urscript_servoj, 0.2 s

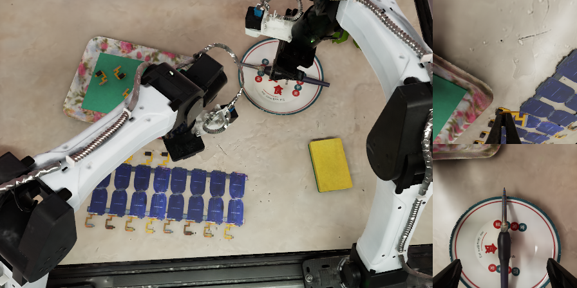R joints 5 126 109 -65 -18 -63, 452 -211 95, 10 32 -94, 93 -36 -2, 92. L joints -45 127 102 -68 1 28, 293 12 54, -3 3 -100, -96 -29 2, 7. Camera 92 -29 750, 27 -4 -96, -11 -99 2
servoj([0.0928, 2.1992, 1.8980, -1.1355, -0.3173, -1.0944]) # right
rq_move(1) # right
servoj([-0.7770, 2.2100, 1.7873, -1.1945, 0.0146, 0.4913]) # left
rq_move(235) # left

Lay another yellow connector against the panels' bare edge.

servoj([-0.8056, 2.1835, 1.7331, -1.1384, 0.0181, 0.7186]) # left
rq_move(255) # left
